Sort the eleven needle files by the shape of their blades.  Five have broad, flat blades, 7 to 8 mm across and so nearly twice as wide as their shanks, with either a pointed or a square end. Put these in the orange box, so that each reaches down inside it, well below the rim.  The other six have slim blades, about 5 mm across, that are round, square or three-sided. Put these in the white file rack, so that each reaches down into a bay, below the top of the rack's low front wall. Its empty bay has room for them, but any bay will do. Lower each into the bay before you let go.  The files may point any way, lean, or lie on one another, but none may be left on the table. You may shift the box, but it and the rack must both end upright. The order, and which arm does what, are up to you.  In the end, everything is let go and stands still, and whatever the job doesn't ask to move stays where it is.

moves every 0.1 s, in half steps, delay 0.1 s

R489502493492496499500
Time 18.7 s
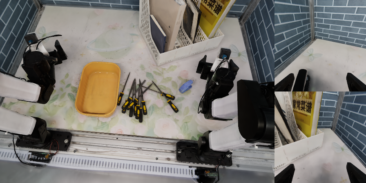C564 R580648362533515593594487469093 L401646378472512595596496528093

R479506486484492500500
R462506476470486499491
R447512467460480498491
R438528462447478497489
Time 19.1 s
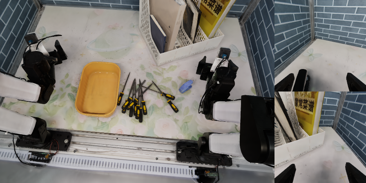C564 R576645359529522593595485474085 L401646378472512595596496528093

R438544460437476496493
R438556456431476494491
R441560449431476494494
R441554445433476494491
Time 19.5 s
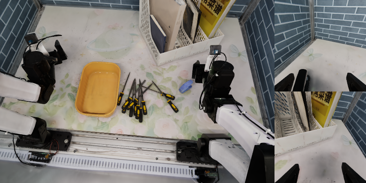C564 R566647355518544588597479490073 L401646378472512595596496528093

R442546443435478494493
R442536443437478494491
R444530443441478494494
R448532443441478494491
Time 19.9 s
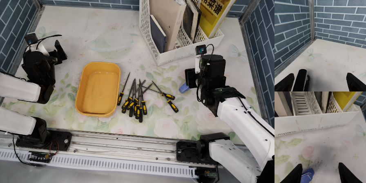C564 R556651349509567574597477510062 L401646378472512595596496528093

R448534441439480496494
R448528439441480496491
R446522439443480497493
R444518437443480497490
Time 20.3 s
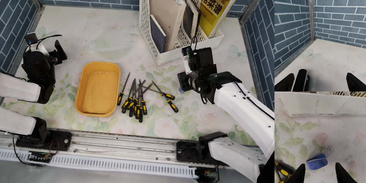C564 R547655342503584554594479528051 L401646378472512595596496528093

R444518435443480497494
R444516435443480497491
R445514433443480495493
R452516436443482495489
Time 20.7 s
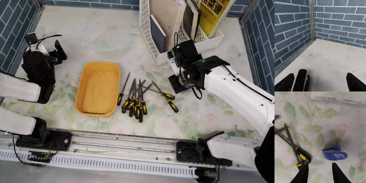C564 R537657336500595531589486543039 L401646378472512595596496528093

R458516442445482495492
R475512450458488498500
R484514457464488497495
R490514463466488497495
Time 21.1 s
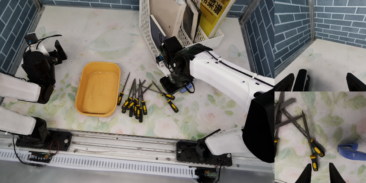C564 R531660331500599511586495551030 L401646378472512595596496528093

R491518473474490498500
R494518478482492500500
R498514480490494501500
R500516482492494499500
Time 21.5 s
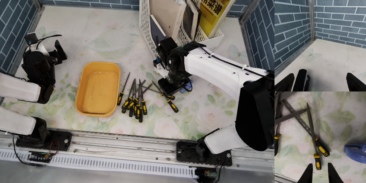C564 R530662330500600503584499554027 L401646378472512595596496528093

R502522482490496499500
R502524484492496499500
R500520484492496499500
R500514484492496499500
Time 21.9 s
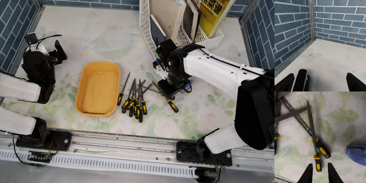C564 R530665329500600502584499554027 L401646378472512595596496528093

R501510486492496499500
R501508486492496499500
R502508484492496499500
R502506484492496499500
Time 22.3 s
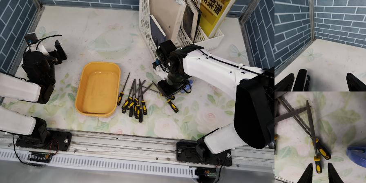C564 R530665329500600502584499554027 L401646378472512595596496528093

R502506484494498499500
R503504488494498499500
R503502490
R501500494
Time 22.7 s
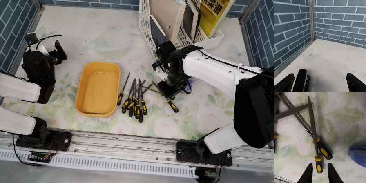C564 R530666328499600500583500555027 L401646378472512595596496528093

R502500496
hold
hold
hold
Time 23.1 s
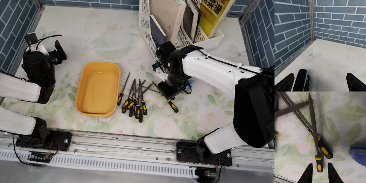C564 R530666328500600499583501555027 L401646378472512595596496528093

R507502485504498502500
R515504470509496505500
R522504462513494509500
R519494468521492512500
R507490491519494512500
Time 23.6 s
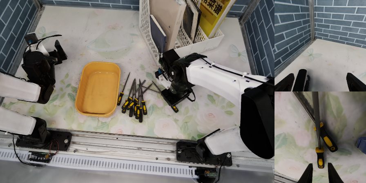C564 R534668319499600499581501558027 L401646378472512595596496528093

R499492508515496509500
R494496519511500507500
R494498517509500505500
R495510515508502503500
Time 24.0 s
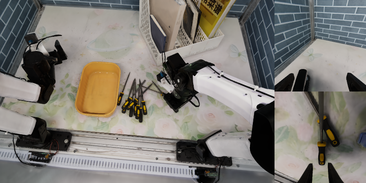C564 R534668318497600503580501560027 L401646378472512595596496528093

R497520514506502503500
R497524514506502503500
R498524516506502503500
R494518519508502503500
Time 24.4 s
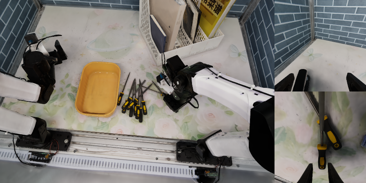C564 R535671318497600502580501560027 L401646378472512595596496528093

R494516519508502503500
R496514516506502503500
R498514516506504503500
R498512516506502503500
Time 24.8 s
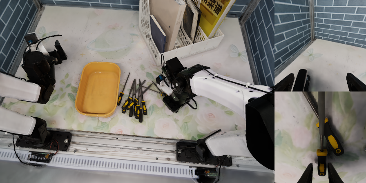C564 R534674318497600503580501560027 L401646378472512595596496528093

R495510515506502503500
R495506515506502503500
R497506514506502503500
R497504512506502503500
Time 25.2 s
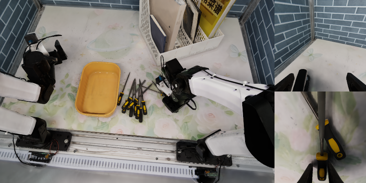C564 R534675319496600504580501560027 L401646378472512595596496528093

R497502510504502504500
R497500510
R497500512
R499500512
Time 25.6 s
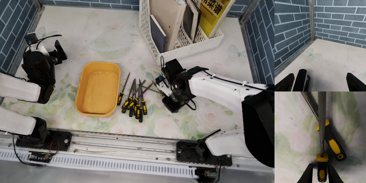C564 R534676319496600504580501560027 L401646378472512595596496528093

R499500510
R499500506
R498500504
hold
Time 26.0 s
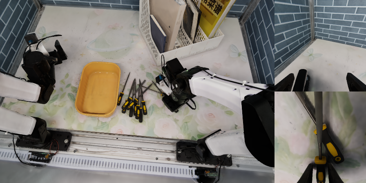C564 R534676320495600506580501560027 L401646378472512595596496528093

hold
hold
hold
R502500498500500498472
R502500498500500498472
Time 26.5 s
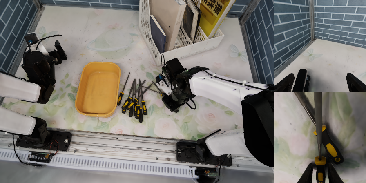C564 R534676320495600506580501560014 L401646378472512595596496528093

R502500498500500498486
R502500498500502498486
R502500498500502498486
R504470498 L502500500
R506440495 L504500500
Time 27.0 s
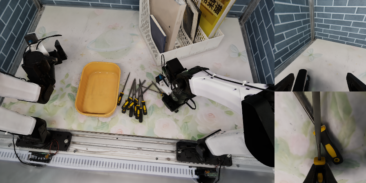C564 R534676320495600505580501560014 L401646378472512595596496528093

R504440498
R492434503504504504490 L504500498498500500500
R486440499502508504490 L504500498
R458446498500516504490 L506500497496502500500
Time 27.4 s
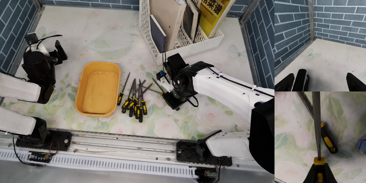C564 R534668320495600505581501558014 L402646378473513595596496528093

R430450501503522508490 L506498497
R416458502505526510490 L506496497
R414468504501532510490 L506498497498500500500
R414474506501534510490 L506498497
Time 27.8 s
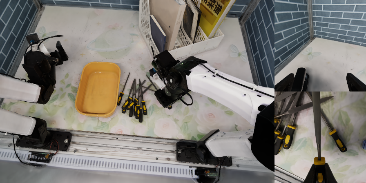C564 R522662320492599507585503553014 L403647378474514596596497526093

R413472510501534510490 L504494498498500500500
R411468510501536508490 L504494498
R409466513501536508490 L502494498
R411466510501534506490 L504496498498500500500
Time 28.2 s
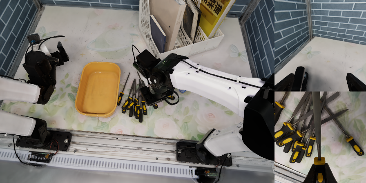C564 R508659320490599507591506541014 L404647377475515596597498525093

R414468508500534504490 L504496498
R414468508500536502490 L504494498
R419468510500534500490 L504494500498498500500
R419470510500534498490 L502494500
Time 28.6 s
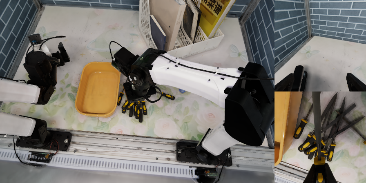C564 R493656321489599507596509528014 L405647376476517596597499524093

R418474508499534494490 L502492500500498500500
R422478505499534494490 L502490500
R424494505501534490490 L504488500500498500500
R428506505503532488490 L504488500
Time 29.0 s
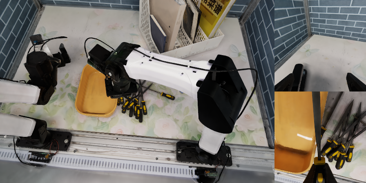C564 R478653323491599508599508515014 L406648376477519595597500524093

R432514506503530488490 L504488500500498500500
R448536507505528487490 L504490502500498500500
R467552507507526489490 L504490502498498500500
R478560506507522489490 L504488502
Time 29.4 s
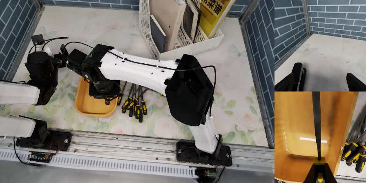C564 R468659323498600508600502503014 L407648375478520595597501523093

R481542508507516493490 L502486502
R483536510508512499490 L502490502500498500495
R485530511510508501490 L500490502500498498495
R489530511508506503490 L502488502
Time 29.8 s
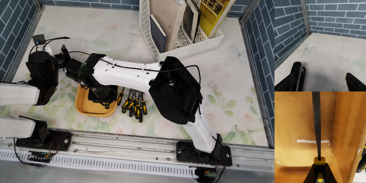C564 R466667323501600508600499496014 L408649375478522595598502522089

R493534507508504499490 L502486504
R494532505506504499490 L502486504
R494528505506502497490 L500486504
R494526505506502499490 L500484504504498500500
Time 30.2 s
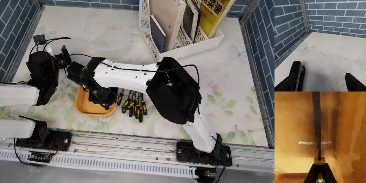C564 R466671323501600509600499494014 L409649375479523595598502521089

R494522505506502497490 L500484504
R496518504 L502484504502498500500
R496510504 L504486502
R496506504506500497514 L506492499
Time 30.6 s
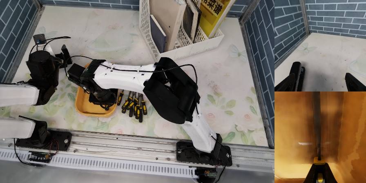C564 R466673324501600509600499494014 L410647375479521595598501521089

R496504504506500499511 L506500497496500500500
R496504504506500499509 L504504498
R498504502
R502504500
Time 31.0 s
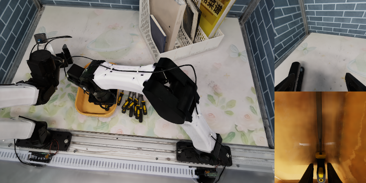C564 R465673324501599511600500494024 L410647375479523595598502521089

R502504500
R504504500
L500496502
L500496502
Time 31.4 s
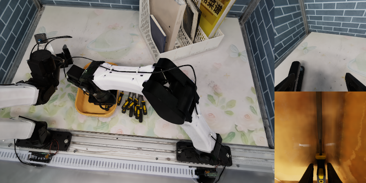C564 R465674324502599512600499494024 L410647375479523595598502521089

hold
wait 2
R500474500 L502500498
R500448500 L504500498498502500500
R506420499 L506502497
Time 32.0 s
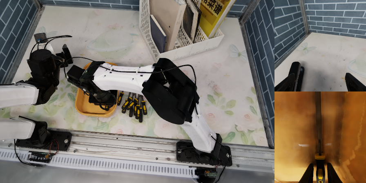C564 R466673324502599512600498494024 L411647375479523595598502521089

R514398499500500500500 L506502497
R524390496 L508504497496502500500
R546386494500500500500 L506504497
R564388494500500500500 L506502497496502500500
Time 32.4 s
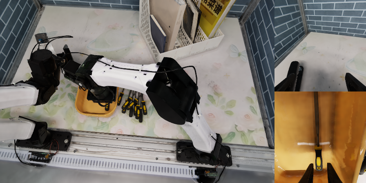C564 R467664323504599511600496494024 L412647374480524595598502520089

R560408494 L504502498
R574428495500500498500 L506504497
R582446492499500494500 L508504497496502502500
R593454489499498494500 L533508489484508504493
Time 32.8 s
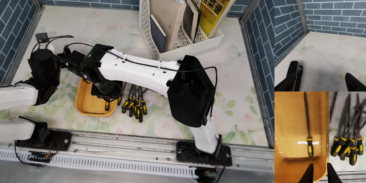C564 R476655322506599510600495493024 L413647374481525595598503519089

R594450491500498496500 L556508479474512506493
R594452493 L574510471467516507491
R592456493 L573524463459516512494
R592466493 L564544456453514514493
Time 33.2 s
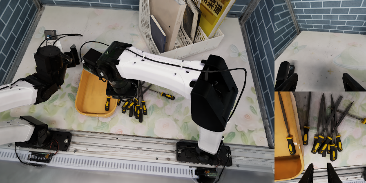C564 R491651321509599509599492492024 L426643372491533594600504508078

R590470493 L562550452451514517495
R586476496504496504500 L560548452451514517493
R582478496505494506500 L560546454452514519495
R580482498505494510500 L560548454452514519493
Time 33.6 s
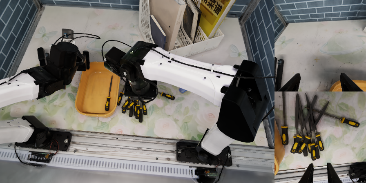C564 R506650319511599508599490491024 L440645366500550587599509495070

R580486500505494510500 L560548452452514519495
R578488499507494511500 L560548452452516519493
R574490497507492513500 L562546452451516517495
R574492497505492514500 L564546450451518517492
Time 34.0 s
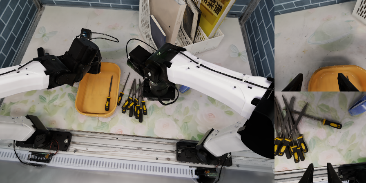C564 R520650318509599509599492490024 L453647361504566575598514483061

R574492497505492514500 L565544448451518517495
R558492497505490512500 L565544446451520517493
R542492496503488510500 L563542446451520517495
R532492497503488510500 L561540446451520517493
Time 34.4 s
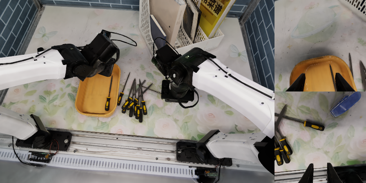C564 R533651317507599510599494490024 L467650356508579561594514470052

R530492497503490510500 L563540446451518517495
R534492495503492510500 L563538444451520517493
R534490495505492510500 L561538442451520517495
R534490495505492510500 L559536440454520518493
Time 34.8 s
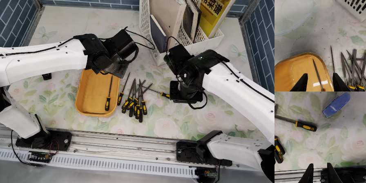C564 R539651317505599510599496491024 L481651351511589545590511457044

R534492495503492508500 L559534440454520518495
R534492495503492508500 L559534440452520521492
R533494493503492508500 L555534441452520521494
R531494491503492508500 L549536441452522523491
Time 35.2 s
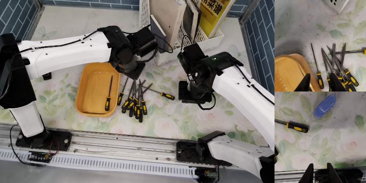C564 R546652317504599510599497490024 L496651346512595528585505448034

R527492491503490508500 L537538440454522522493
R520492494503490508500 L521538446460520522500
R519492492503490506500 L507544451462518522492
R517494492503492506500 L500546458466516521493
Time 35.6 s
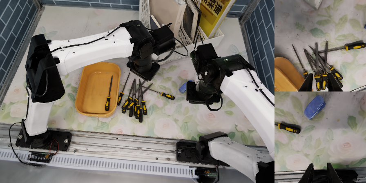C564 R552652317504599510600497491024 L505653341510599513580499440025

R515492493503492506500 L497544464470514519500
R509492493503492506500 L489546469475512516500
R505492493503492506500 L481546472481508516500
R505494493505494508500 L480544476485506513500
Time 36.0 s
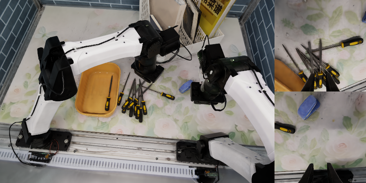C564 R555652316504599510600497492024 L507656339508600505578497437022

R505494493505496508500 L480550480487506513500
R503492494505496508500 L480554482487506513500
R502490498505494506500 L482554482487506513500
R500492498505494506500 L484548483489504511500
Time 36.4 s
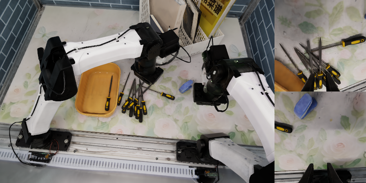C564 R557652316503599510600497492024 L507658339508600504577497437022

R498492498505496506500 L484546483489504511500
R494492499505496506500 L482544484489504513500
R494490499505496506500 L482538484489504511500
R494492497505498506500 L482538484489504511500
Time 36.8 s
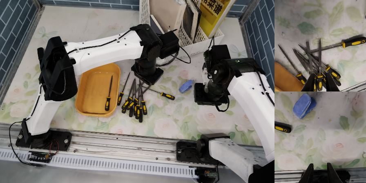C564 R558652316504599510600497493024 L507659339508600505577497437022

R494490497505498506500 L482538484489504513500
R494492499505498506500 L485532485489504511500
R496496498 L487522489493504509500
L489510491495502507500
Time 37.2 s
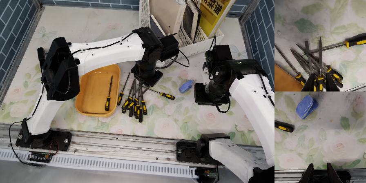C564 R557651316501599512600499494024 L505663337504600501577498436022

L491500495
L496498498
hold
hold
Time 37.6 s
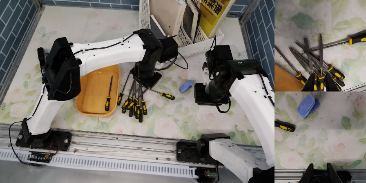C564 R557651315501599512600500494024 L504664336502600500576498435022

hold
L502498502
L502498502
L502498502
L502498502
L502498502
L502498502
L511516511496498502500
L516530519491498507500
L516532517491498507500
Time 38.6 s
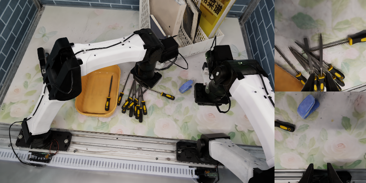C564 R557651315501599512600500494024 L507665338501600499576498435022

L498534504493500507500
L486526499494500505500
L488520499
L492522503
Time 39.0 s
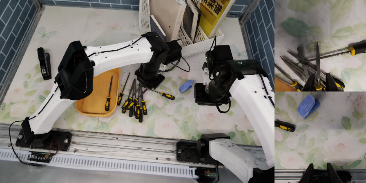C564 R557651315501599512600500494024 L507671337498600495576499435022

L494518505
L497516506
L497516506
L497514506
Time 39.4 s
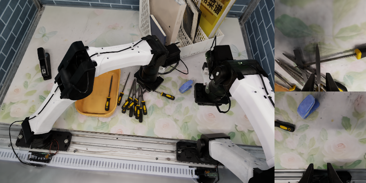C564 R557651315501599512600500494024 L507674337498600495576499435022

L497512506
L494512505
L494510505
L494508505
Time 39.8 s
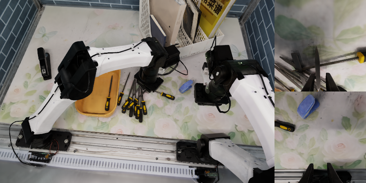C564 R557651315501599512600500494024 L507676337498600495576498435022

L494504505
L494504505
L494502505
L494500505
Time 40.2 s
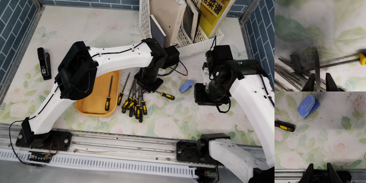C564 R557651315501599512600500494024 L507676337498600495576498435022

L494500505
L494500503
L496498502
L500496502
L500494500
